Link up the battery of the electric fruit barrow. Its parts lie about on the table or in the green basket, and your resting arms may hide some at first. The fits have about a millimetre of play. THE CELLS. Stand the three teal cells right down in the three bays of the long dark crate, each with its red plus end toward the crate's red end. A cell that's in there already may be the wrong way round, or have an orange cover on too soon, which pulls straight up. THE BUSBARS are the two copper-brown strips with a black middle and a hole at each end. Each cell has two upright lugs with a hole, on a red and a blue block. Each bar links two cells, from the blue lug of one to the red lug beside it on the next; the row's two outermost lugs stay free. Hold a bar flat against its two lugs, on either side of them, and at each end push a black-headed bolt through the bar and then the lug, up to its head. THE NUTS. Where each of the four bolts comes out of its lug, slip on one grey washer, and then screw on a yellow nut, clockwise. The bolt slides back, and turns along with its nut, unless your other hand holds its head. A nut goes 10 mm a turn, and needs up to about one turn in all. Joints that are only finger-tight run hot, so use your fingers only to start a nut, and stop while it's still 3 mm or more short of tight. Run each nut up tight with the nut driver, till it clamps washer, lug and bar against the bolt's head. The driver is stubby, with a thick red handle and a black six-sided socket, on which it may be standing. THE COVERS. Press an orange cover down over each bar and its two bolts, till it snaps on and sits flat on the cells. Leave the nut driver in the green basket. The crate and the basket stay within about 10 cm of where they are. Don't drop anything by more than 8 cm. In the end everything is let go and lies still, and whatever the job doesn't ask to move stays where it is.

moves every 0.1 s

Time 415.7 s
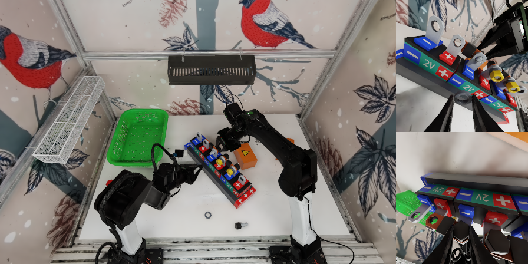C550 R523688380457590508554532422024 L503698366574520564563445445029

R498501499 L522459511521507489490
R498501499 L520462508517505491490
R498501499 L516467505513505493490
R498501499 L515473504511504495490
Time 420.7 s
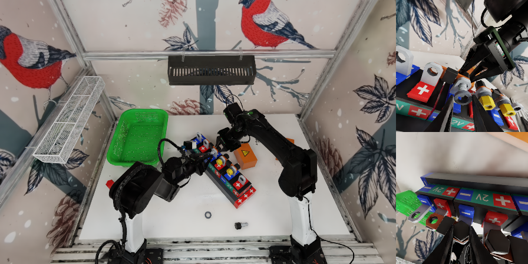C550 R523688380457590508554532422024 L514688373579503561555450432029

R498501499 L504500505
R498501499 L504501505
R498501499 L504502505503499502490
R498501499 L505501505507499505490
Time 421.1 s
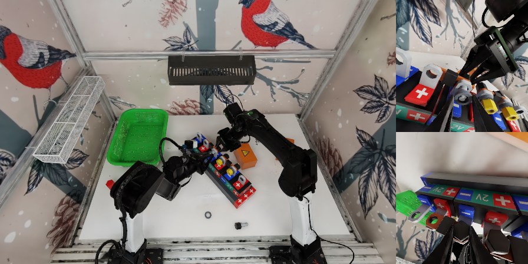C550 R523688380457590508554532422024 L515688374578503562555451433029

R498501499 L506500505500500499490
R498501499 L506500504492500493490
R498501499 L505500504497500497490
R498501499 L505501504506500504490
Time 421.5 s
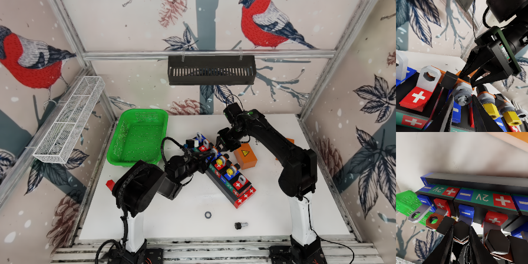C550 R523688380457590508554532422024 L516688375578503562555450433029

R498501499 L505501504504500503490
R498501499 L506501504499501499490
R498501499 L505501504497500498490
R498501499 L505501505497500498490
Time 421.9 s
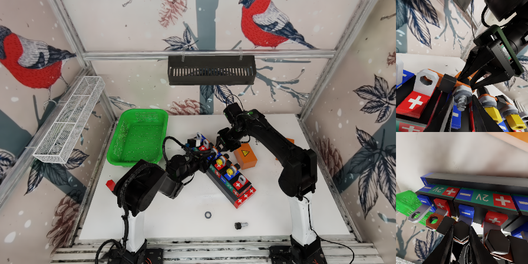C550 R523688380457590508554532422024 L518687376578502562556452432029

R498501499 L504502503
R498501499 L504501504
R498501499 L504502504
R498501499 L504501504
R498501499 L504501504
R498501499 L504502504
R498501499 L504501504
R498501498 L504501504
R498501499 L504502503498500499514
R498501499 L504502504498500499514
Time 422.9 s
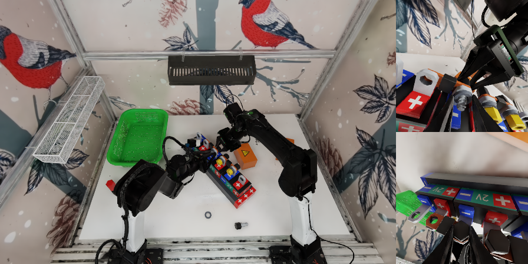C550 R523688380457590508554532422024 L518687376578502562555452432035

R498501499 L504501504498500499513
R498501499 L501502502
R498501499 L499502499
R498501499 L499502499
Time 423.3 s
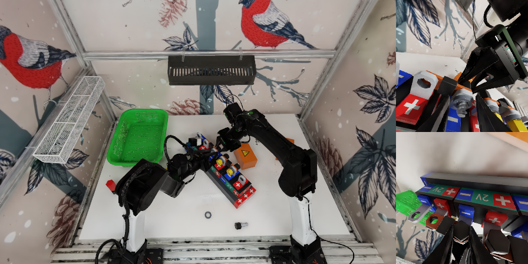C550 R523688380457590508554532422024 L519687377578502562555451433042

R498501499 L499502499
R498501499 L499502499
R498501499 L499501499
R498501499
R498501499 L487501491
R498501499 L474502483501500501500
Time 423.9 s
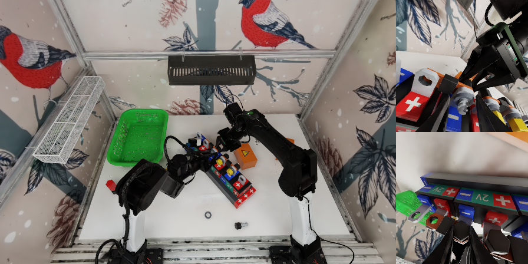C550 R523688380457590508554532422024 L517689376578504563556450434042

R498501499 L462502479501497505500
R498501499 L457496481502495508500
R498501499 L465489486504495508500
R498501499 L465490489504494511500
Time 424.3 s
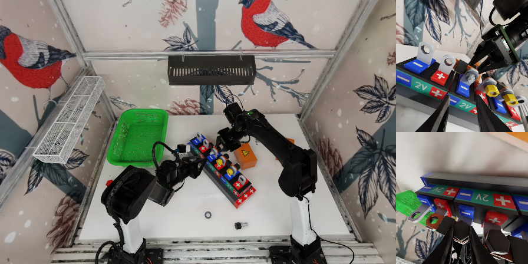C550 R523688380457590508554532422024 L505690370574510567562452438042

R498501499 L462499489502493515500
R498501499 L464504490500493516500
R498501499 L461507490499492517500
R498501499 L460512490497491519500
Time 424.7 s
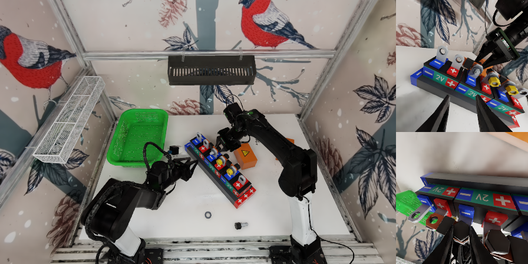C550 R523688380457590508554532422024 L494690367567519572572461443042

R498501499 L461515490497491518500
R498501499 L460517489496491518500
R498501499 L458521488495491519500
R498501499 L460521488495492518500
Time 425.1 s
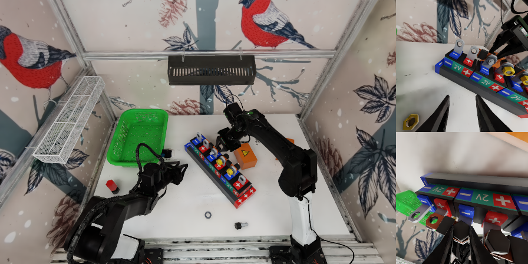C550 R523688380457590508554532422024 L482693364556531577582470452042

R498501499 L459522488494492518500
R498501499 L459525488493492518500
R498501499 L460526487493492518500
R498501499 L460527486493493518500
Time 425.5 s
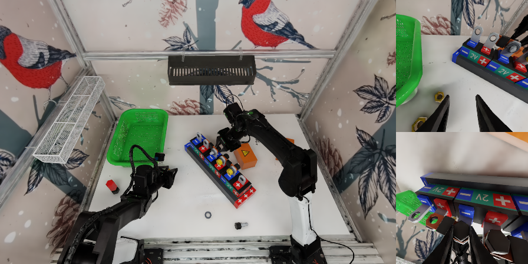C550 R523688380457590508554532422024 L471699361544544578590481461042

R498501499 L460528486493493517500
R498501499 L461526487493494516500
R498501499 L472519489495496513500
R498501499 L478514491496497511500
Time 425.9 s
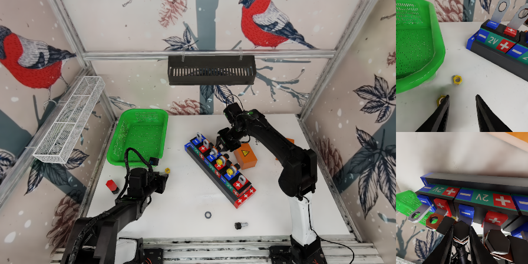C550 R523688380457590508554532422024 L460707358532555577594490468042

R498501499 L480512491497498510500
R498501499 L479511492497497509500
R498501499 L481510493497497508500
R498501499 L485507494498498507500
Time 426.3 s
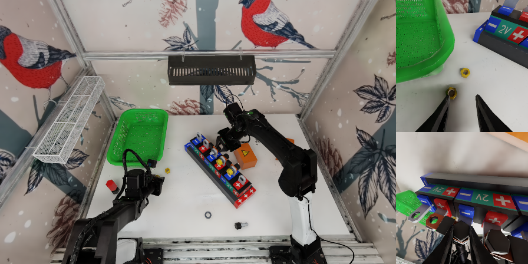C550 R523688380457590508554532422024 L455710357526560575596494471042

R498501499 L487505494498499506500
R498501499 L487505494498499506500
R498501499 L488505495499499505500
R498501499 L489504496499499505500
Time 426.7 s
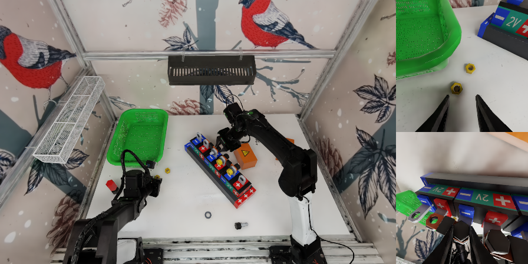C550 R523688380457590508554532422024 L452712356523563574596497473042

R498501499 L490504496499499505500
R498501499 L492503496499499504500
R498501499 L494502496500499503500
R498501499 L495501497
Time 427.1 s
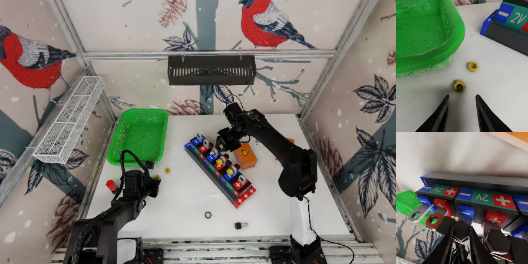C550 R523688380457590508554532422024 L451713355521564574596499473042

R498501499 L496501497
R498501499 L496500498
R498501499 L496499498
R498501499 L497498499
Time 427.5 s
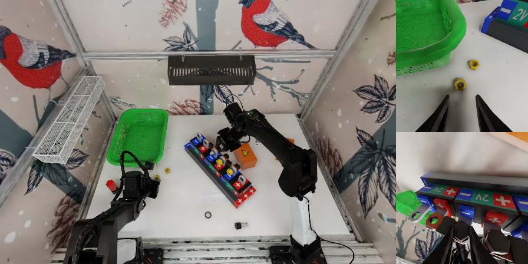C550 R523688380457590508554532422024 L450713355520565574596500474042

R498501499 L498497500
R498501499
R498501499
R498501499
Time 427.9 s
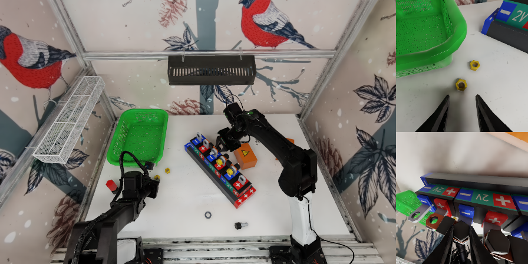C550 R523688380457590508554532422024 L450713355520564574596501474042

R498501499
R498501499
R498501499 L502501500498494499500
R498501499 L504501500497488499500
R498501499 L504501500498483499500
R498501499 L502500500499479498500
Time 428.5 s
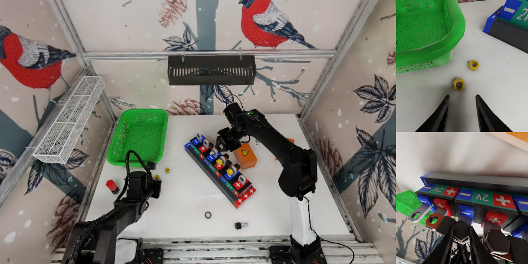C550 R523688380457590508554532422024 L452713354514565574598502481042

R498501499 L497500501501476497500
R498501499 L495500501502474497500
R498501499 L494499502503480497500
R498501499 L493498503503485498500
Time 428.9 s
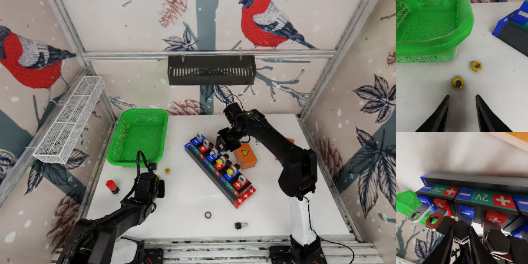C550 R523688380457590508554532422024 L453713354501565576600501498042

R498501499 L493499504502490498500
R498501499 L496500503502494498500
R498501499 L498500503501496498500
R498501499 L500499503501497499500
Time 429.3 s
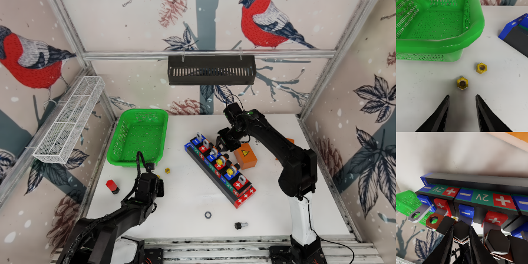C550 R523688380457590508554532422024 L451714354497564576600501504042

R498501499 L500499502
R498501499 L501499502
R498501499 L501498503
R498501499 L502498502
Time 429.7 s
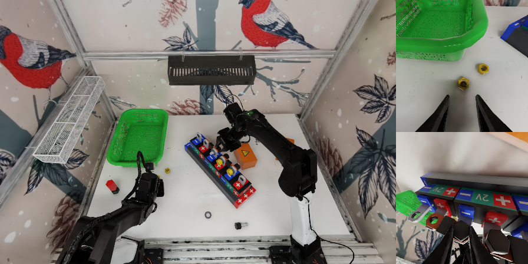C550 R523688380457590508554532422024 L451714354495564577600500506042

R498501499 L502498502
R498501499 L501498501
R498501499 L501498501
R498501499 L500498502
R498501499 L500498502
R498501499 L500498501
R498501499 L500498501
R498501499 L500498501
R498501499
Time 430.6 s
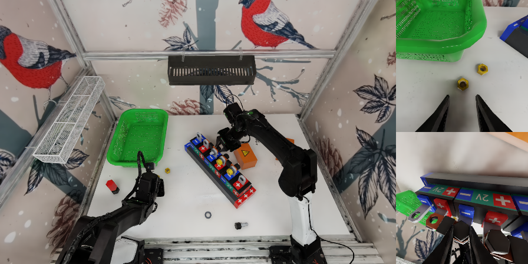C550 R523688380457590508554532422024 L451713354496564577600500506042

R498501499
R498501499
R498501499
R498501499
R498501499 L500507505501502499500
R498501499 L499513509
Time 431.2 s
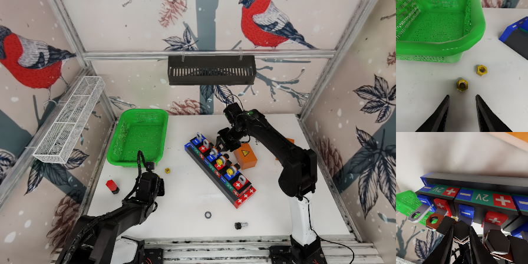C550 R523688380457590508554532422024 L451714355496564577600500505042

R498501499 L500516512501503499500
R498501499 L501515511501503500500
R498501499 L502508511503503499500
R498501499 L502506510503502499500
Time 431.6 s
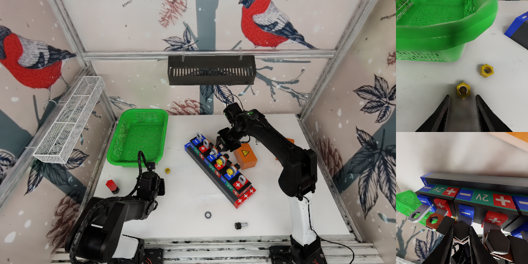C550 R523688380457590508554532422024 L451719358497565576600500504042

R498501499 L501503508503501499500
R498501499 L501503507
R498501499 L501504507
R498501499 L501506507
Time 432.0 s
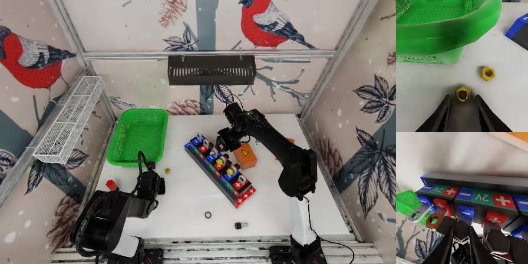C550 R523688380457590508554532422024 L451720360497564577600499504042

R498501499 L500507507
R498501499 L500504506
R498501499 L500504503
R498501499 L500504500
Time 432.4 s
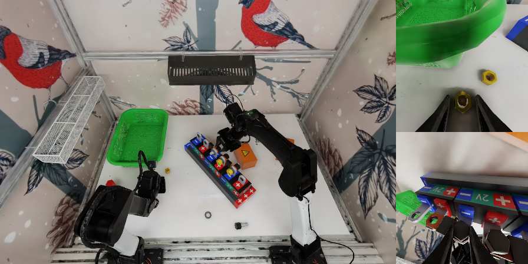C550 R523688380457590508554532422024 L451721361498563578600499504042

R498501499 L500505499
R498501499 L500504499
R498501499 L500505499
R498501499 L500504498
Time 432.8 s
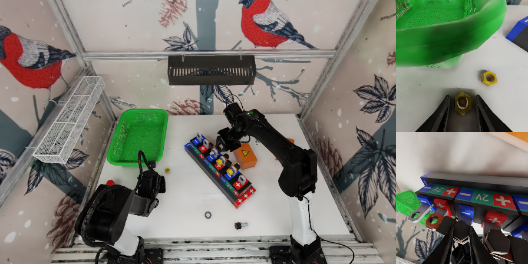C550 R523688380457590508554532422024 L451721362498562579600499504042

R498501499 L500504498
R498501499 L500504497
R498501499 L500504497
R498501499 L500504497
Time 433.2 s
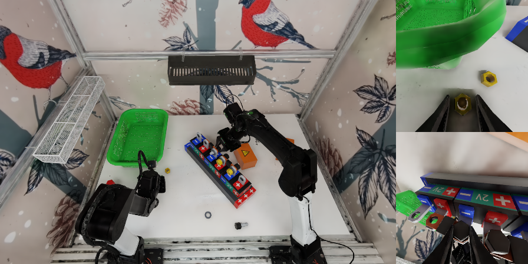C550 R523688380457590508554532422024 L451721362498562579600499503042

R498501499 L500504497
R498501499 L500504497
R498501499 L499504497
R498501499 L499504497
R498501499 L500504497
R498501499 L500504497
R498501499 L499504497
R498501499 L499504497
R498501499 L500504497
R498501499 L500504497
R498501499 L499504497
R498501499 L499504497498500501460
R498501499 L499504497498500501460
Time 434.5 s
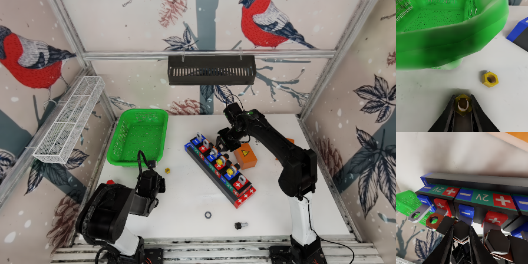C550 R523688380457590508554532422024 L451721362497561579600500504023

R498501499 L501504496498501500478
R498501499 L501503496498501500478
R498501499 L501503496498501500478
R498501499 L501503496
R498501499 L501503496
R498501499 L501503496
R498501499 L501504496
R498501499 L501503496
R498501499 L501503497
R498501499 L501504496
R498501499 L501503496
R498501499 L504488497
R498501499 L507473497498502500490
R498501499 L520467502499505500490
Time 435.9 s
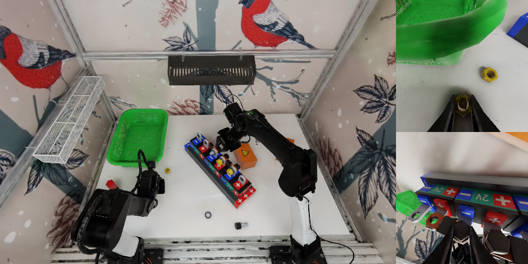C550 R523688380457590508554532422024 L451719360498565576600500502024

R498501499 L531461512502508499490
R498501499 L540463518504509499490
R498501499 L529469516505506499490
R498501499 L531471517506505498490
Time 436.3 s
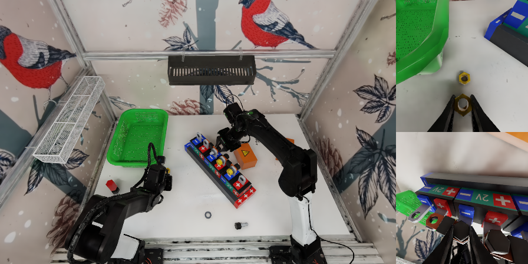C550 R523688380457590508554532422024 L461715361506568573600501491024

R498501499 L535473520507505498490
R498501499 L544472525508507498490
R498501499 L534474523509505498490
R498501499 L532480523509503497490
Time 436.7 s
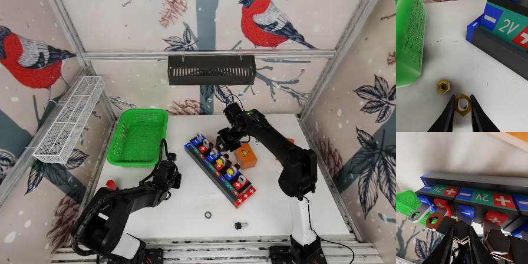C550 R523688380457590508554532422024 L473714364513569571598501481024

R498501499 L531484523509502497490
R498501499 L536484525509503497490
R498501499 L533479527511502496490
R498501499 L527474527513501495490
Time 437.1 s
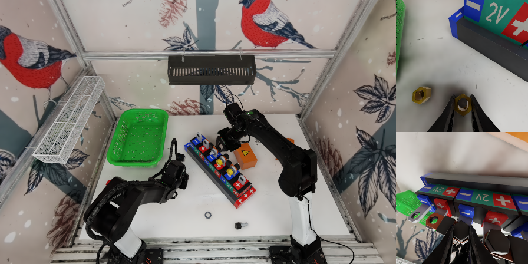C550 R523688380457590508554532422024 L481718365516572568597502475024

R498501499 L521475525513499494490
R498501499 L518477523512499495490
R498501499 L514479522512498495490
R498501499 L512478522512498495490
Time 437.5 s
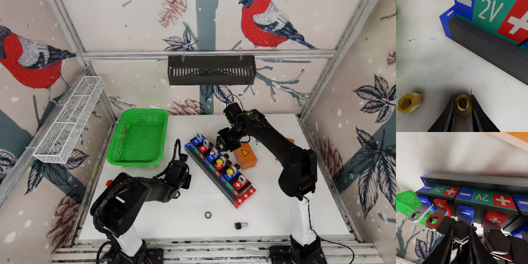C550 R523688380457590508554532422024 L484721366517572567596502473024

R498501499 L510479522513497494490
R498501499 L509480521512497494490
R498501499 L508480519511497495490
R498501499 L507483516510497496490
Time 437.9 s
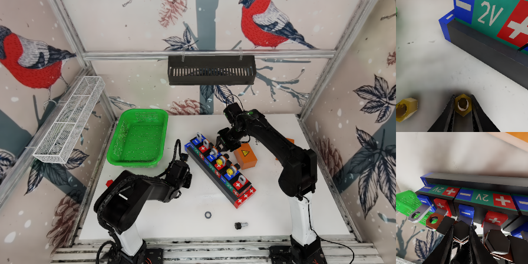C550 R523688380457590508554532422024 L484721368518569570596501474024

R498501499 L506486515509497496490
R498501499 L506485514509498496490
R498501499 L505485512508498496490
R498501499 L505485510507498497490
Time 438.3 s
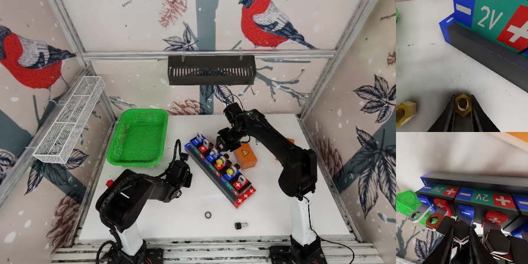C550 R523688380457590508554532422024 L485721369518568571597501474024

R498501499 L504486510507498497490
R498501499 L504485510507498497490
R498501499 L504485510507498497490
R498501499 L504486509506498497490
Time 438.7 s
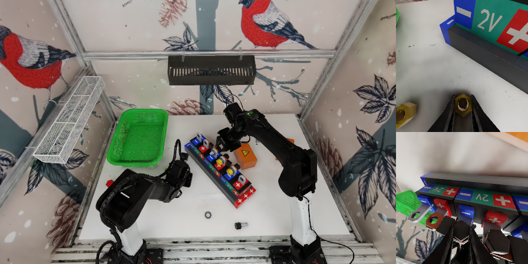C550 R523688380457590508554532422024 L485720370518567572597501475024

R498501499 L504487508506498497490
R498501499 L503489506504499498490
R498501499 L502492505503499499490
R498501499 L501494503
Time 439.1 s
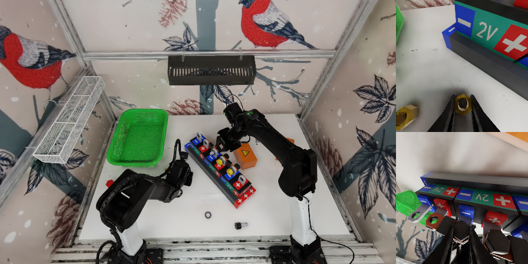C550 R523688380457590508554532422024 L486719371518564574597501476024

R498501499 L501495502
R498501499 L502495502
R498501499 L502495502
R498501499 L502496502
R498501499 L501496502
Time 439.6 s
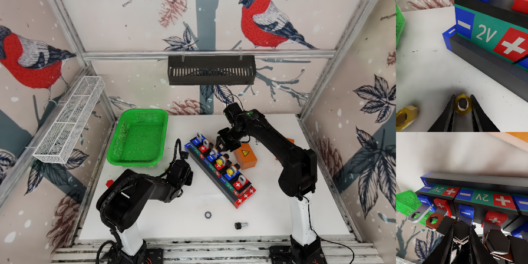C550 R523688380457590508554532422024 L486718371518564575597501476024

R498501499 L500497501
R498501499 L500498500
R498501499
R498501499
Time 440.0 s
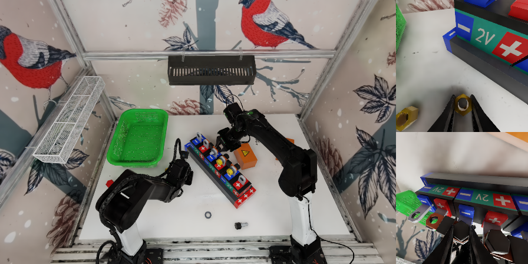C550 R523688380457590508554532422024 L486717371518563575597500476024

R498501499
R498501499
R498501499 L500504500
R498501499 L500507500
R498501499 L500510500
R498501499 L500513500
R498501499 L499516499
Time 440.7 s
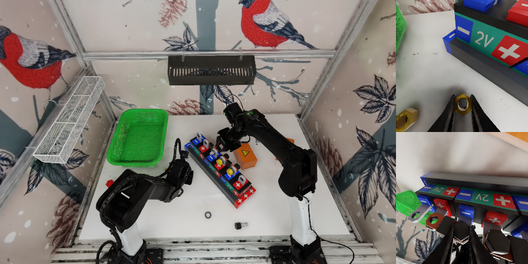C550 R523688380457590508554532422024 L486717372519562576597500476024

R498501499 L499519498
R498501499 L498520497
R498501499 L498521497
R498501499 L497522496
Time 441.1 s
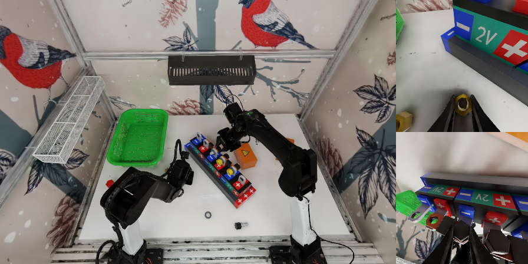C550 R523688380457590508554532422024 L487719373519562577597500476024

R498501499 L497523495
R498501499 L496523494
R498501499 L496522494
R498501499 L495521493497501501490
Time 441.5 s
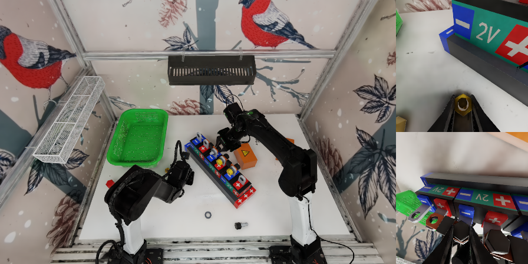C550 R523688380457590508554532422024 L487721374519560578597499476024

R498501499 L495521492496501502490
R498501499 L494521490495501502490
R498501499 L495521489495501503490
R498501499 L495521489495501503490
